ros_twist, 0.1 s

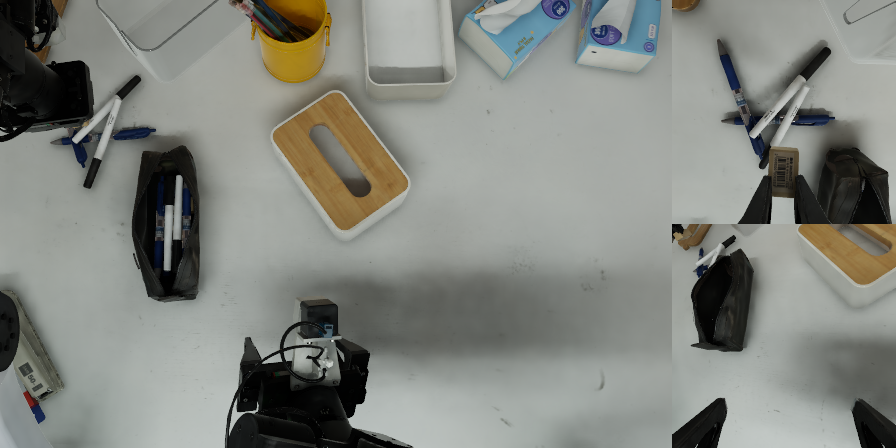R 189 42 125, 68 28 -68, 11 -95 -28, 88. L 470 315 110, 13 -4 -99, 13 -99 6, 14. Camera 153 6 868, 23 -2 -97, 0 -100 2

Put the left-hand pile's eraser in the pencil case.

right_twist: {linear: {x: 0.000, y: 0.000, z: 0.000}, angular: {x: 0.00, y: 0.00, z: 0.00}}
right_gripper: {position: 0.089}
left_twist: {linear: {x: 0.000, y: 0.000, z: 0.000}, angular: {x: 0.03, y: 0.02, z: -0.02}}
left_gripper: {position: 0.000}
